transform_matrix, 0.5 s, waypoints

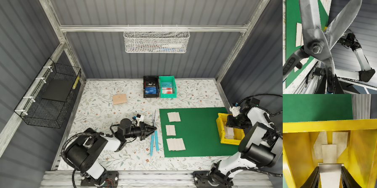R 278 -477 73, 17 -3 -99, -18 -98 0, 35. L 233 2 128, 20 -97 -16, 20 -12 97, 13. Camera -108 61 900, 61 2 -79, 0 -100 -2
right matrix: 0.970 -0.175 0.166 0.278 -0.173 -0.984 -0.032 -0.477 0.169 0.003 -0.986 0.073; gripper: 0.035
left matrix: 0.959 0.201 0.201 0.233 0.228 -0.118 -0.967 0.002 -0.170 0.972 -0.159 0.128; gripper: 0.013

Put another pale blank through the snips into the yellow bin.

right matrix: 0.966 -0.135 0.219 0.285 -0.132 -0.991 -0.025 -0.478 0.220 -0.004 -0.975 0.044; gripper: 0.024
left matrix: 0.958 0.203 0.201 0.233 0.228 -0.119 -0.966 0.002 -0.172 0.972 -0.160 0.128; gripper: 0.000
